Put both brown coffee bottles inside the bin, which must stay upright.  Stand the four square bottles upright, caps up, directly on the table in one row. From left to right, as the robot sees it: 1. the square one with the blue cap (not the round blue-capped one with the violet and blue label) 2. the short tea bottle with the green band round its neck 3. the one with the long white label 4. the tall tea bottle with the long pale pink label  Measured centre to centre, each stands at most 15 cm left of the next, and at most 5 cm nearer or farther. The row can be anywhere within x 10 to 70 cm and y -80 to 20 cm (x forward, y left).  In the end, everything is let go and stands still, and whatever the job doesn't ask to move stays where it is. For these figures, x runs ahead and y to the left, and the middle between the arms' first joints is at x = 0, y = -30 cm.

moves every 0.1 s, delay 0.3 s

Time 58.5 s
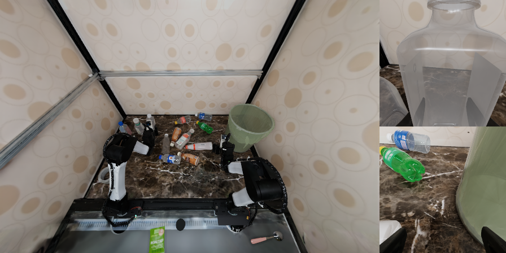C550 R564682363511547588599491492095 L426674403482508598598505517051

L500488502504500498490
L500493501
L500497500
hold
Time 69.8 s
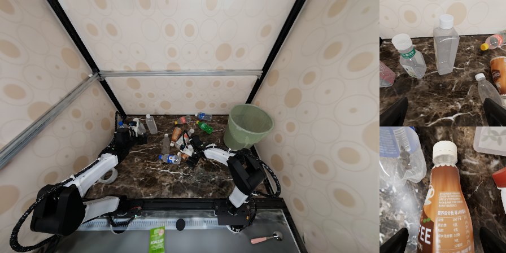C550 R506692336467593517544500590090 L422655367509551585599500489094

R500499501501499501460
R500499501501499501460
R499499500500499501460
R499500499500499501460
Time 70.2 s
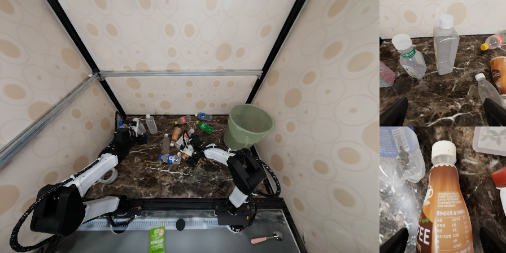C550 R506692336467593517545500590072 L422655367509551585599500489094

R499500499500499500460
R500500499500499501460
R500500499500499500460
R503487498499498500490
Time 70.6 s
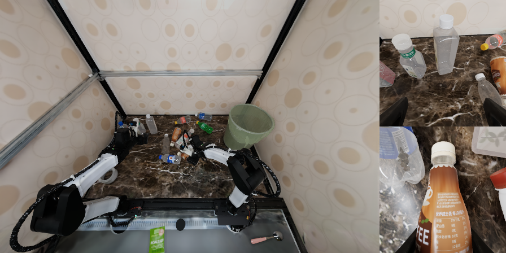C550 R506692336466593518545499590056 L422655367509551585599500489094

R506474498498497500490
R508464500498497500490
R508457503
R509458501
